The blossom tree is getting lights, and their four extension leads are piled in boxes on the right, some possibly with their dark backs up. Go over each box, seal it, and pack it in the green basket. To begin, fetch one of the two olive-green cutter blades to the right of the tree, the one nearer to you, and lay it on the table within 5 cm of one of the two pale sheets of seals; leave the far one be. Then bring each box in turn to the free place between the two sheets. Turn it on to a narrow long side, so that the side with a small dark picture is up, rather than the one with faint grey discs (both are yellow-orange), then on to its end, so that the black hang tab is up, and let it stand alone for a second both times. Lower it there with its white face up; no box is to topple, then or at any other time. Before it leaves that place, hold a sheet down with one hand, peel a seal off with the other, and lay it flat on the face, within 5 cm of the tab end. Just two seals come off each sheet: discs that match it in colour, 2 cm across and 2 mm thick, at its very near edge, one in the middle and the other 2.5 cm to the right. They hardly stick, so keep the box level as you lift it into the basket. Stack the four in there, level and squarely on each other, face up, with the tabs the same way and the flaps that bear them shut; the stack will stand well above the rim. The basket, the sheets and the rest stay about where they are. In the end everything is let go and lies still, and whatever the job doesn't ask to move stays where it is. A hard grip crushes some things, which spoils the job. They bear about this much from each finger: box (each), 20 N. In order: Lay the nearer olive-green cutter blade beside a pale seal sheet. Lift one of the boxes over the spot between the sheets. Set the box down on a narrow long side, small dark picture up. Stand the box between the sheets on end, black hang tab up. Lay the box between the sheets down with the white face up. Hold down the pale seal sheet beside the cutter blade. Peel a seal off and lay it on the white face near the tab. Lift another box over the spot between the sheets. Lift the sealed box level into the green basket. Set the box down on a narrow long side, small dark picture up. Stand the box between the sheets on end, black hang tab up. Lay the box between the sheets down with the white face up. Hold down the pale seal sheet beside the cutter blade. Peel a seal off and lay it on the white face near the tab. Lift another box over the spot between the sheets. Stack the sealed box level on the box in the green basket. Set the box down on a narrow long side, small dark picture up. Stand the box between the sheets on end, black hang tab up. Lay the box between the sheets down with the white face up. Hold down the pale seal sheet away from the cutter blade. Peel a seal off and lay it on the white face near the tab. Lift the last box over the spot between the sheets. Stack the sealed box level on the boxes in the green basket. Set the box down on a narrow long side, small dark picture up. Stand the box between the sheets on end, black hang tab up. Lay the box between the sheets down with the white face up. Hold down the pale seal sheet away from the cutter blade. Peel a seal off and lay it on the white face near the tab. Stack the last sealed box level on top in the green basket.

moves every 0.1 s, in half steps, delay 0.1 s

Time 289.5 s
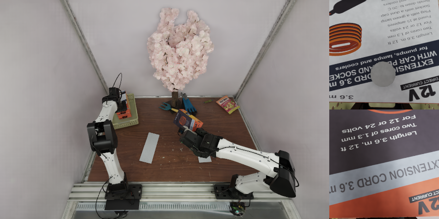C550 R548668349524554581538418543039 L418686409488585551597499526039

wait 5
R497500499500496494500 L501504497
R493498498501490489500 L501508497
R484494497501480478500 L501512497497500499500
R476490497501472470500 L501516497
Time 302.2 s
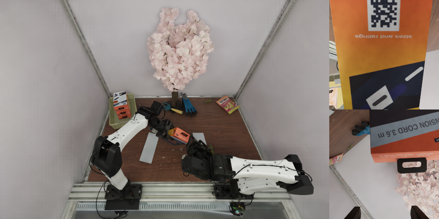C550 R540654331498530595421441517059 L513672345571569486533485593050

R594510505499504492500 L516520505525522525500
R590514510497510491500 L513522508532526532500
R586520518493516492500 L509526509535530537500
R578524527490524495500 L505530509536532539500
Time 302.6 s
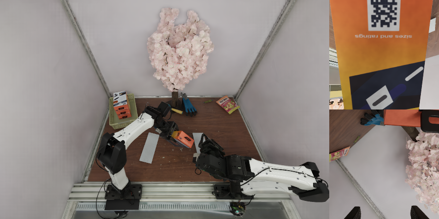C550 R555653332503528596423439520059 L517676343563576484546481587050

R576532532486530496500 L501532510537534541500
R576536532485534499500 L497532509537534541500
R577536529484536501500 L495530510536534539500
R577538523482536504500 L495528510536536539500
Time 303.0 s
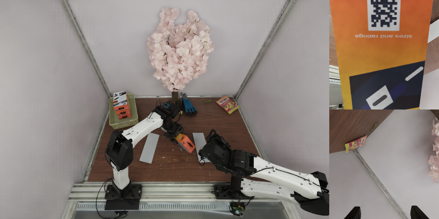C550 R568655338522532592429440537059 L521680342547587485564477573050

R578538520484536508500 L493526511536536539500
R578538514484538509500 L494526513536538539500
R579536510487538511500 L494526513534538539500
R577536504487538513500 L492524513534540539500
